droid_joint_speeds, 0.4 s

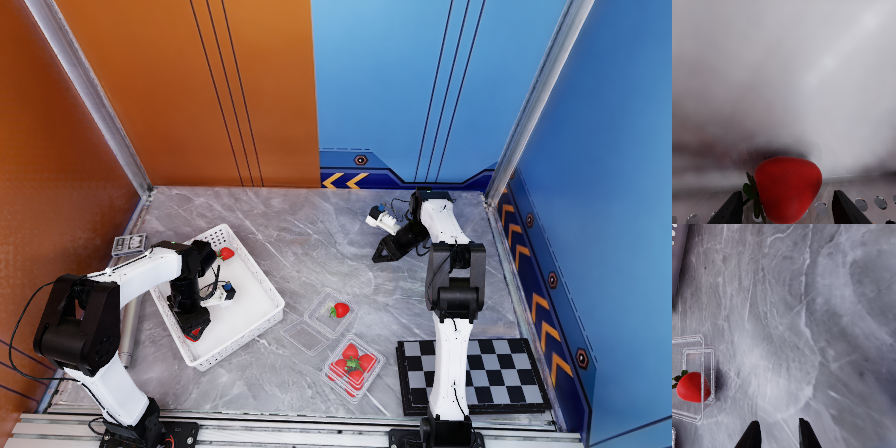R joints 1 134 113 -73 -40 -47, 438 -196 80, -6 63 -77, 72 -51 -47, 23. L joints -11 101 64 -67 -5 37, 239 272 42, -23 13 -97, -76 -65 9, 54. Camera -141 -108 920, 64 3 -77, 3 -100 -1

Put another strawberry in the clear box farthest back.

[0.00, 0.00, 0.00, 0.00, 0.00, 0.00, 0.77, 0.01, 0.02, -0.05, 0.07, 0.00, 0.01, 0.43]
